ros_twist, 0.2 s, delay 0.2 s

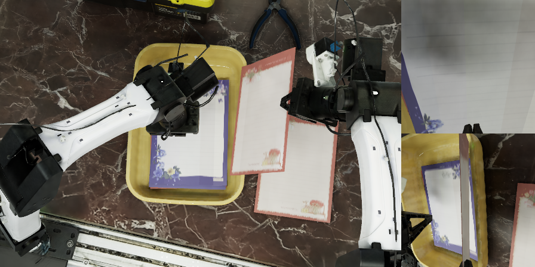R 348 -156 199, 11 57 -81, 7 -82 -57, 0. L 283 41 76, -3 -11 -99, 18 -98 10, 0. Camera 74 -53 1078, 20 4 -98, 21 -98 0

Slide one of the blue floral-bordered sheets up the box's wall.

right_twist: {linear: {x: 0.003, y: -0.001, z: -0.002}, angular: {x: 0.02, y: 0.00, z: -0.02}}
right_gripper: {position: 0.000}
left_twist: {linear: {x: 0.000, y: -0.002, z: -0.001}, angular: {x: -0.01, y: 0.01, z: 0.00}}
left_gripper: {position: 0.000}
